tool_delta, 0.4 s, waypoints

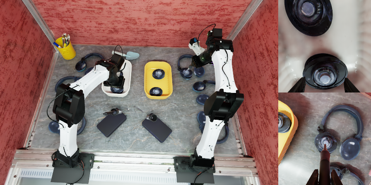R 315 734 525, -13 93 33, 89 -4 45, 16. L -126 851 446, 4 99 15, 98 -1 -19, 57. Camera 901, 1 90 43, 100 -1 0

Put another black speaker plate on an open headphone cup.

R497500504499499500484 L493499519502495500501
